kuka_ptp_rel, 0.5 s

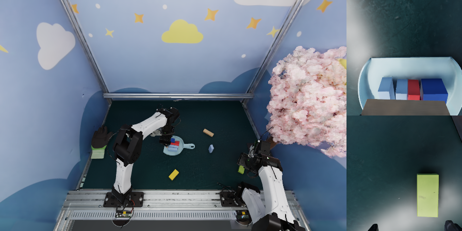R joints -20 43 33 -57 -3 11, 162 -352 91, 35 -8 -93, -50 -86 -11, 55. L joints -34 115 94 -67 2 -113, 314 82 85, -1 -3 -100, 98 -21 0, 73. Camera -135 56 869, 64 -1 -77, 0 -100 1

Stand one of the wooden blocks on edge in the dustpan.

R: PTP_REL {A1 -0.03, A2 0.07, A3 -0.04, A4 0.36, A5 0.19, A6 -0.17}
R: GRIP(55.8)
L: PTP_REL {A1 -0.13, A2 -0.12, A3 -0.16, A4 0.19, A5 -0.16, A6 0.12}
L: GRIP(63.0)
